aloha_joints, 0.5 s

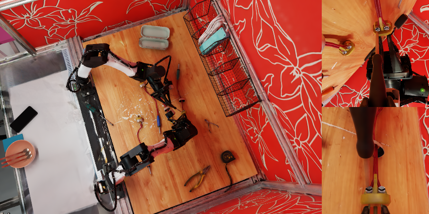R joints 12 120 71 5 -38 -84, 474 -104 58, 44 71 -55, 74 6 67, 14. L joints -25 116 69 14 43 -104, 411 -15 112, 27 -88 -39, 68 -12 72, 18. Camera 246 -350 1400, 9 24 -97, 94 -33 1
[-0.433, 2.029, 1.203, 0.236, 0.754, -1.815, 0.20, 0.205, 2.100, 1.234, 0.087, -0.670, -1.462, 0.14]

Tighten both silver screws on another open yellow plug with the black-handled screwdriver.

[-0.434, 2.062, 1.221, 0.255, 0.756, -1.812, 0.06, 0.205, 2.100, 1.234, 0.086, -0.668, -1.462, 0.08]
